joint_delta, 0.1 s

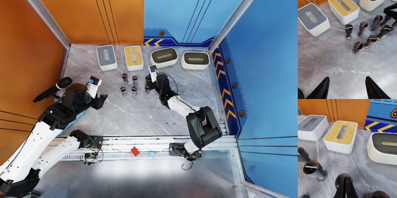R joints 32 104 55 22 -1 0, 430 -43 128, 76 48 -44, 53 -85 0, 4. L joints -24 50 51 -46 -3 -3, 242 206 215, 66 -24 -71, -34 -94 1, 60. Camera 15 -35 849, 34 -2 -94, 9 -99 5

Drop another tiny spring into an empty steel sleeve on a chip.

R500505496506500501496 L500500500500500500501
